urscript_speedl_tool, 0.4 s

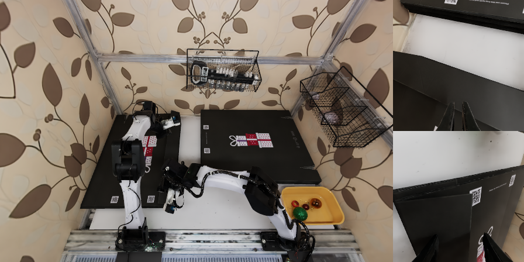R -142 812 317, -59 81 0, -81 -59 3, 52. L -145 771 631, 48 82 33, 31 20 -93, 9. Camera 885, 1 77 64, 100 -1 0

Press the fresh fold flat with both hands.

speedl(in_tool([0.002, -0.025, 0.035, 0.02, 0.01, 0.01]), a=5) # right
rq_move(112) # right
speedl(in_tool([-0.077, 0.039, 0.098, -0.05, -0.03, -0.05]), a=5) # left
rq_move(233) # left
